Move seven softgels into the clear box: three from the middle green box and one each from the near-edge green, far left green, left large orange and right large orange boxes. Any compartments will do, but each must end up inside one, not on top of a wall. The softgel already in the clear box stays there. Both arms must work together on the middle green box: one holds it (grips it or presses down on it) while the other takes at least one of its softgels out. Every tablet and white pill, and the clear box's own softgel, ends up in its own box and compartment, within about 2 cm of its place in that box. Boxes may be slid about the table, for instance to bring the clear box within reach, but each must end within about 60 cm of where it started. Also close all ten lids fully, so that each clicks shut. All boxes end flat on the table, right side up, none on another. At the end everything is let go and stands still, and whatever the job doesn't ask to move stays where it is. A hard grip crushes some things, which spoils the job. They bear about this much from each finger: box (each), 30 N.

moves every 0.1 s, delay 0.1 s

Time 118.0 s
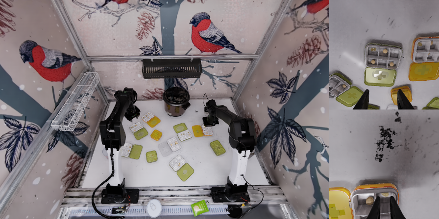C550 R578716386507598517599491507012 L444693384503600509571491570036

hold
hold
R499500502
R498501503
R497501504
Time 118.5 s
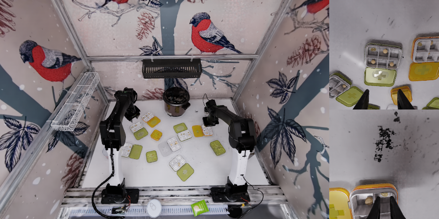C550 R578716386508598517599491507012 L444693384503600509571491570036

R497501503500499500500
R497501502
R498500501
R498500500
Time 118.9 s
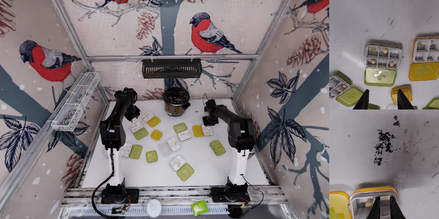C550 R578716387508598517599491507012 L444693384503600509571491570036

R498500500
R497501500
R498503500
R499504500
R500506500499499500500
R500507499
R500508499
R500505500499500500500
R500504500
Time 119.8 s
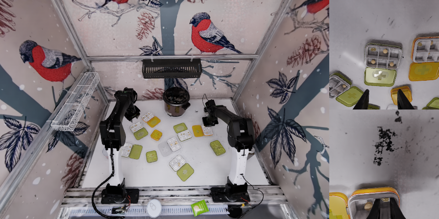C550 R578717387508598515599491507012 L444693384503600509571491570036

R499504500
R499503500
R499503500
R500503500
R499503500
R499503500
R499503500
R500502500
R500502500
R500502500
R499502500
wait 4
R500501500500500500495
R500501500500500500495
hold
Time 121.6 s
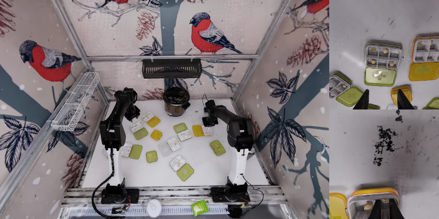C550 R578718387508599515599491507010 L444693384503600509571491570036

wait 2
R500498501501500500500
R500495501
R500486503504500500500
R500476505506500501500
R500466507508500501500
R500455508510500501500
R493452502509499501500
R488451497508499501500
R473456481505497501500
R459464466501494500500
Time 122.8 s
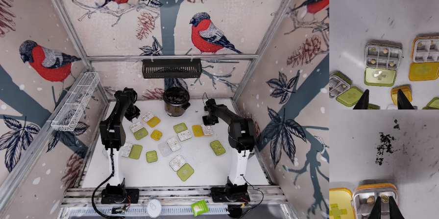C550 R576712387507598519599491508010 L444693384503600509571491570036

R444472446496491500500
R436477436493490500500
R429478437492490500500
R424478443491489501500
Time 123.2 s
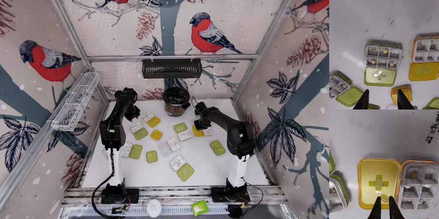C550 R554710370505599513597492523010 L444693384503600509571491570036

R420479457491489501500
R417479469490489502500
R426485479490491501500
R439491478489492500500
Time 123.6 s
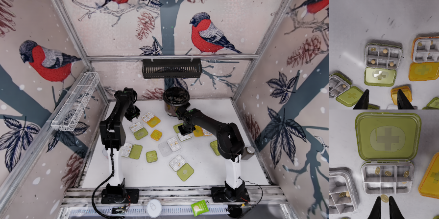C550 R524707363501600508592496539009 L444693384503600509571491570036

R464497478490494498500
R479500481492496498500
R493502485495499498500
R499502489497500499500
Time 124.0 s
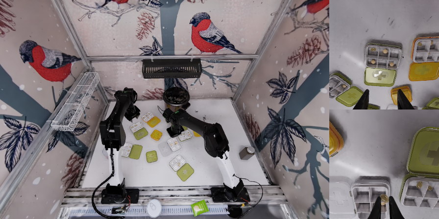C550 R513712359503600501589497545009 L444693384503600509571491570036

R500496492
R501493493
R500491493
R500491493
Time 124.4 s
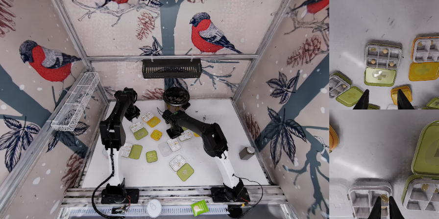C550 R513713359503600500589497545009 L444693384503600509571491570036

R501491493
R501491493
R501491493
R500490495
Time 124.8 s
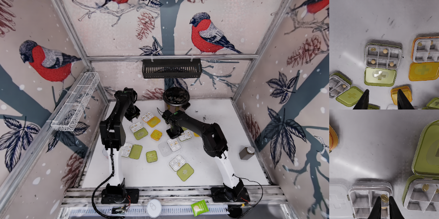C550 R513713358504600500589497545009 L444693384503600509571491570036

R500490497
R500489499
R500489500
R500490501
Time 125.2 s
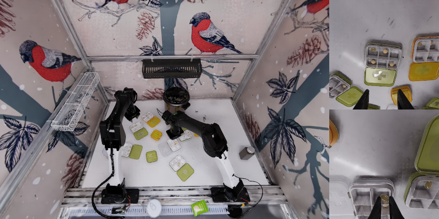C550 R513712357504600499589497545009 L444693384503600509571491570036

R500494501
R500498501
hold
R500502501
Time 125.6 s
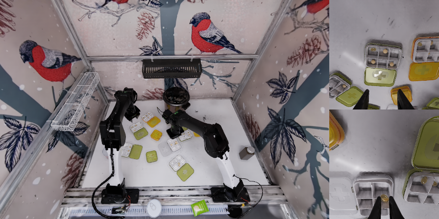C550 R513710357503600500589497545009 L444693384503600509571491570036

R500502501
R500502501
R500502501
R500502501
R500502501
R500502501
R500502501
R499504501
R499505501499500499500
R498508501
R498511501498500498500
R498514500497500498500
R499516499496500497500
R500515497497500497507
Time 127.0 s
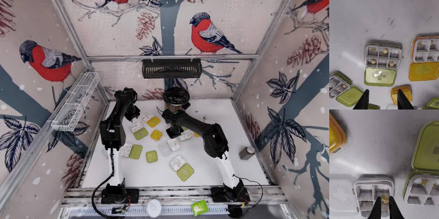C550 R512711358503600500589498545009 L444693384503600509571491570036

R500512497497500497507
R501509497498500498505
R500509497498500498500
R500509497498500498500
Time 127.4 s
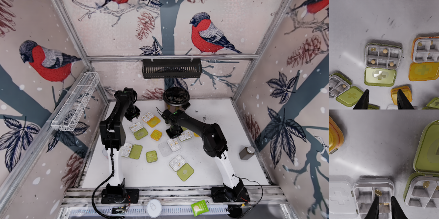C550 R512712358503600499589497545015 L444693384503600509571491570036

R500509497498500498500
R500509498
R500506498
R500502499
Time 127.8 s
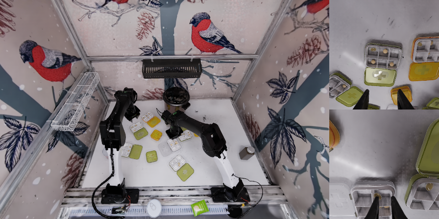C550 R513714357505600497589497545015 L444693384503600509571491570036

hold
R499498501
hold
hold
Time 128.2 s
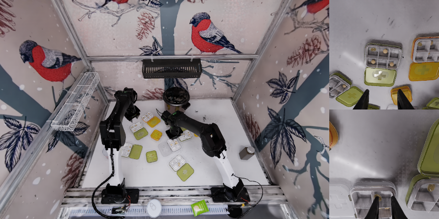C550 R512714357505600498589497545015 L444693384503600509571491570036

hold
R500496500501500501500
R499490501
R498480502503499503500
R497471503505499504500
R504471504505499504500
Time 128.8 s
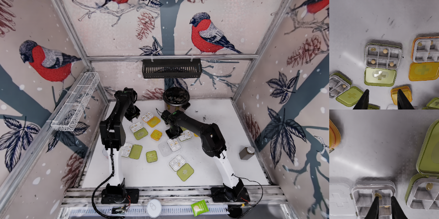C550 R512713358505600498589497545015 L444693384503600509571491570036

R511469505504500504500
R530472510504501504505
R549479512504502502505
R572486518503505501500
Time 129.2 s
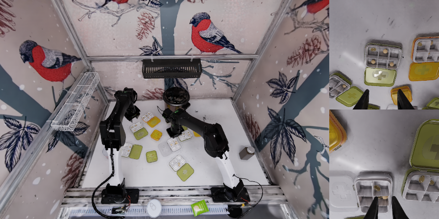C550 R518708358503600498590498544020 L444693384503600509571491570036

R581488524505506502500
R573489524506506503500
R562489522507505503500
R540496517507502503500
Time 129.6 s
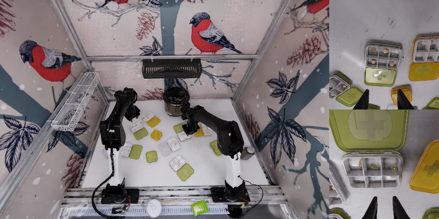C550 R545708364503600497595498532020 L444693384503600509571491570036

R524504512506501502500
R511508507505499502500
R506508506505499502500
R503503506505499502500
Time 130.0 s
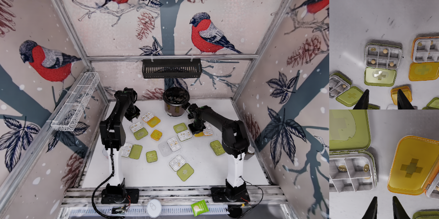C550 R550711365503600498595498531020 L444693384503600509571491570036

R502499506505499501500
R503496506505499501500
R503496505504499501500
R504496504503499501500
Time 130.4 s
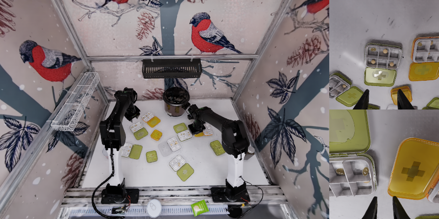C550 R550712366502600499595498531020 L444693384503600509571491570036

R504495503503499501500
R503495503
R502494502
R500494502
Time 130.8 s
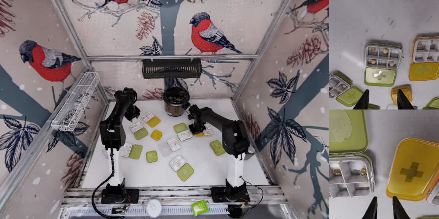C550 R550712366502600500595498531020 L444693384503600509571491570036

R500496502
hold
hold
hold
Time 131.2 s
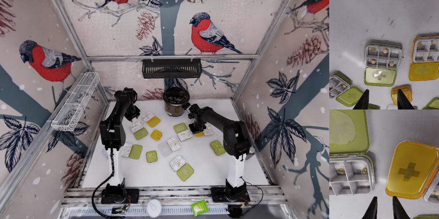C550 R550711367501600502595498532020 L444693384503600509571491570036

hold
R501503499
R501505499499499499500
R502509499497499498500
R503513499496498498500
R504517499495499498500
R503520499495499497500
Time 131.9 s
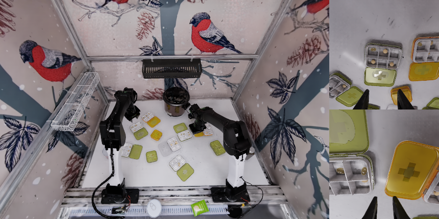C550 R551711367501600502594498533020 L444693384503600509571491570036

R502522499494500497500
R500521499495500498500
R500517501496500498500
R500514502497500498500
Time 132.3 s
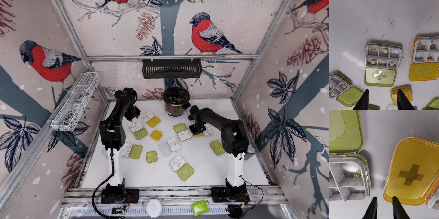C550 R552715366503600498594498533020 L444693384503600509571491570036

R499512502
R499510502
R499508503
R499508503
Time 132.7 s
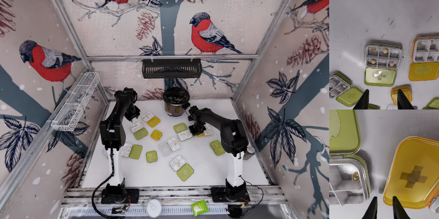C550 R552716366503600497594498533020 L444693384503600509571491570036

R499508503
R499508503
R500507502
R500504501
hold
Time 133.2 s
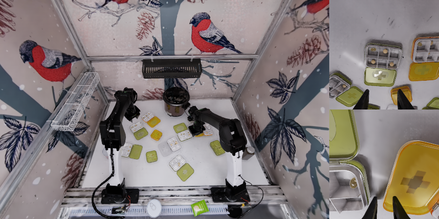C550 R551718367504600496594498533020 L444693384503600509571491570036

hold
hold
hold
R501500499499500500485
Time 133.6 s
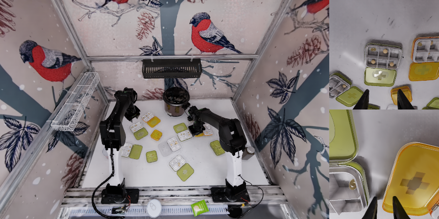C550 R551718367504600496594497533020 L444693384503600509571491570036

R501500499499500500485
R500500499499500500494
R500500498
R500500498
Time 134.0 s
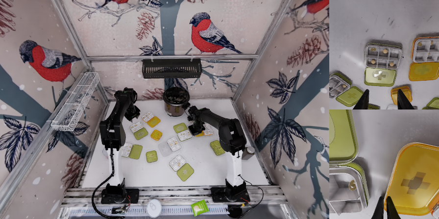C550 R551718367504600496594497533003 L444693384503600509571491570036

R500500498
R499495499501500501500
R498489501503500501500
R497484502504500503500
R496479503505500504500
R494478502504499507500
R492476500503498510500
R490473499501497517500
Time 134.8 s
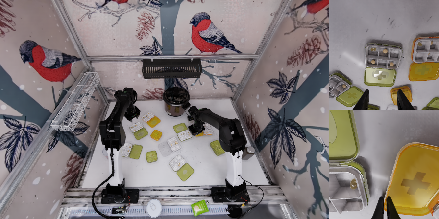C550 R551717367502600496594499533003 L444693384503600509571491570036

R490470498499497523500
R492466498498497529500
R492463498497496533500
R492462498498496536500
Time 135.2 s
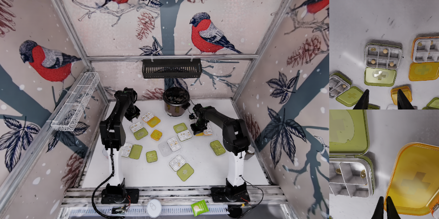C550 R552713367481598491592521532003 L444693384503600509571491570036

R491462499500496537500
R492462499501496537500
R493462500503496537500
R495463500503496537500
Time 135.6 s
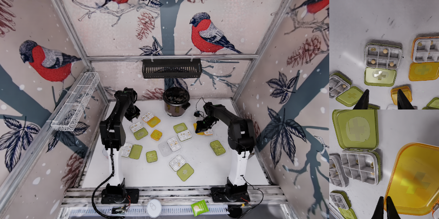C550 R555707368452587488582549530003 L444693384503600509571491570036

R496465501504496538500
R499471502503497536500
R501479501501497535500
R501486499499498529500
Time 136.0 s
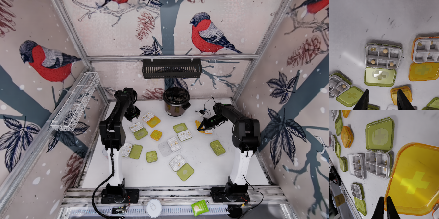C550 R559701369429569489564571531003 L444693384503600509571491570036

R501488497497499525500
R499490496497500518500
R498493496497501513500
R496495496498501509500
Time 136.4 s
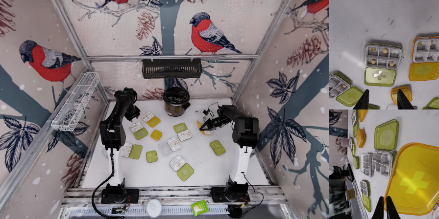C550 R562702369419557486552581528003 L444693384503600509571491570036

R496497497498501507500
R496496498499501506500
R496496498499501506500
R496495498499501506500
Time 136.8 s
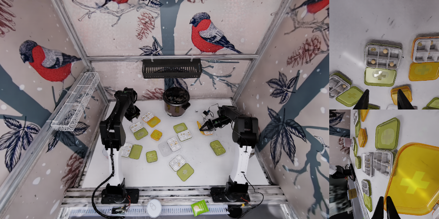C550 R562702369418556485551582527003 L444693384503600509571491570036

R496495498499501506500
R496495498499501505500
R497495498499501505500
R497496498499501504500
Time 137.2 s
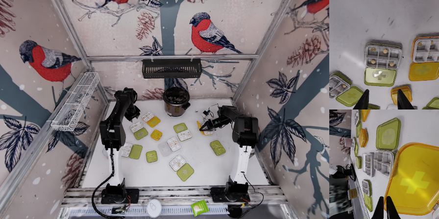C550 R562702369417554485549583527003 L444693384503600509571491570036

R498497498499501503500
R499499498
R499500498
hold
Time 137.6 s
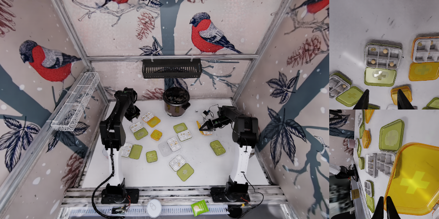C550 R561701368416552486547584526003 L444693384503600509571491570036

R500500499500500500510
R500499500500500500510
R500499500500500500507
hold
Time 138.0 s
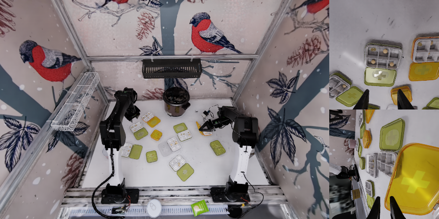C550 R561701368415551486547585526012 L444693384503600509571491570036

hold
hold
R504497501501501499530
R507494501501502499530
R513488501501504499515
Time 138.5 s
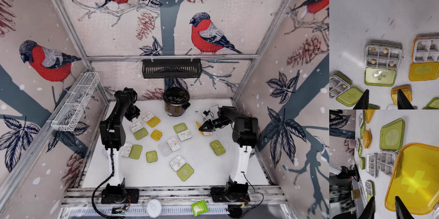C550 R562701368415551486547585525042 L444693384503600509571491570036

R518483501501506498500
R517483500500506493500
R513484500500506489500
R508490501500505480500
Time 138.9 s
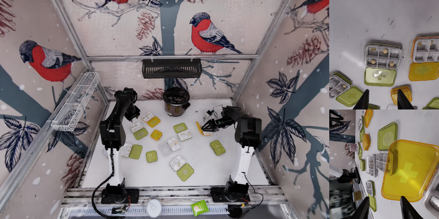C550 R567699369415552491550584520042 L444693384503600509571491570036

R506497503501505473500
R504501508504506464500
R503502513508507459500
R504500518511508456500
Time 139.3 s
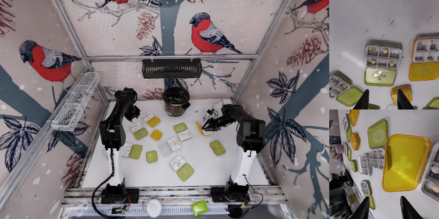C550 R565698367432573492571568518042 L444693384503600509571491570036

R507498522514509455500
R509496524515510455500
R510495525516511455500
R509491525517511456500
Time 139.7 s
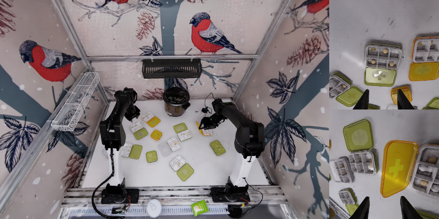C550 R561699369466594499592534522042 L444693384503600509571491570036

R509486527519512457500
R506480530522511460500
R504478531523511462500
R501481527520509468500
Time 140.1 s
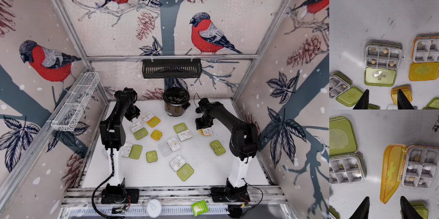C550 R557699370503600509598495522042 L444693384503600509571491570036

R499486524517508473500
R500493518511506481500
R500496513508504487500
R502494512507504492500
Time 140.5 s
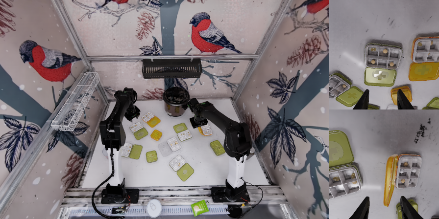C550 R554698373521596516595476520042 L444693384503600509571491570036

R502491512508503494500
R501491513508503496500
R501491513508503496500
R500492513508503496500
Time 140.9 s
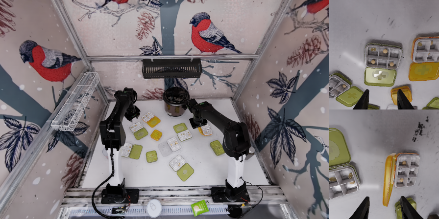C550 R554698373523596516595474519042 L444693384503600509571491570036

R500492514508502497500
R500493512507502497500
R501496509505502498500
R500498507504501499500
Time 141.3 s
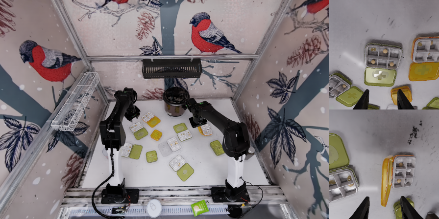C550 R555697375526594520594470516042 L444693384503600509571491570036

R499499505
R499500502
hold
hold
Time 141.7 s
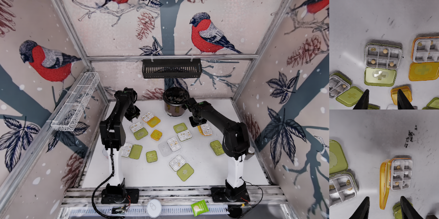C550 R555696376527594523594470515042 L444693384503600509571491570036

hold
R500501498
R500501498
R500501498
R500501498
R500501498
R500501498
R501504497498498500500
R501508496498496499500
R504514497496497499500
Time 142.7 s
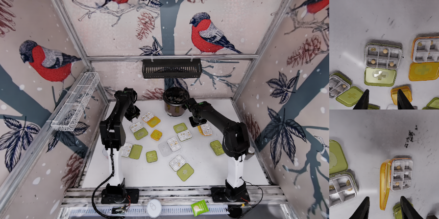C550 R555698375527594522594469516042 L444693384503600509571491570036

R506518499495499499500
R507520503495501499500
R508525503494502498500
R510520503495503499500
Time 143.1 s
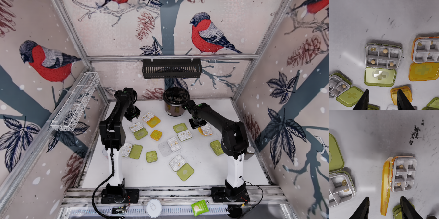C550 R556703375529594517593468518042 L444693384503600509571491570036

R512511503497503500500
R514500504500503501500
R515495503501504501500
R516491502502504502500
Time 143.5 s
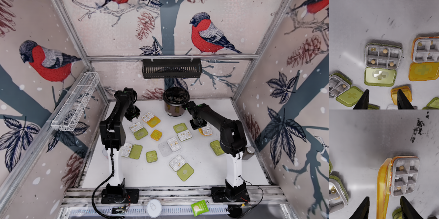C550 R559706375531594514593467516042 L444693384503600509571491570036

R516487502503504502500
R519482503504505502500
R520477504505505503500
R523476504505506503500
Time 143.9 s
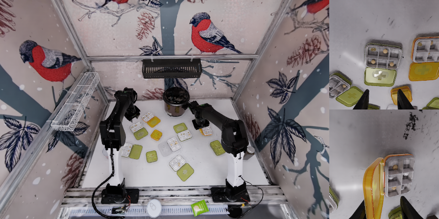C550 R564706376531594513594467512042 L444693384503600509571491570036

R524479503505506503500
R521483502503505502500
R517487501502504502500
R510488501502502502500
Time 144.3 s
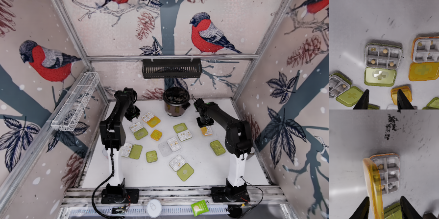C550 R570703377531594513595468505042 L444693384503600509571491570036

R505489500
R503489500
R503489500
R502488500
